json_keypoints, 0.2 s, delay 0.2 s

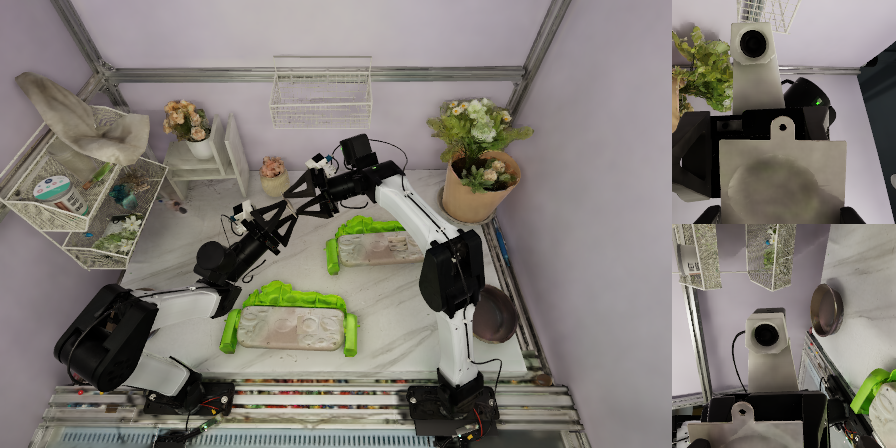R 372 61 285, -16 94 -29, 9 -27 -96, 69. L 336 77 293, 66 -68 31, -15 29 95, 53. Camera -139 -46 894, 59 2 -81, 2 -100 -1
{"right": {"points": [391.6, -52.6, 318.9, 367.9, 72.8, 327.1, 375.9, 48.6, 242.2]}, "left": {"points": [257.1, 159.0, 255.2, 330.8, 87.5, 327.3, 341.6, 66.4, 258.1]}}

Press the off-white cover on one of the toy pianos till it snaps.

{"right": {"points": [385.2, -41.2, 315.7, 358.3, 83.5, 325.3, 366.1, 60.2, 240.1]}, "left": {"points": [257.0, 157.2, 249.3, 333.4, 81.5, 309.8, 340.0, 66.0, 254.5]}}
